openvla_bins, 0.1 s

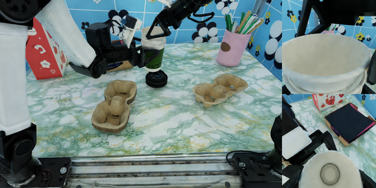R 43 -213 560, -71 36 61, 31 -61 73, 88. L 35 -165 594, 92 -25 30, 39 59 -71, 82. Camera 427, -1 -75 -66

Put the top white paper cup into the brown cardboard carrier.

129 118 119 128 128 128 235 127 128 128 128 128 128 211
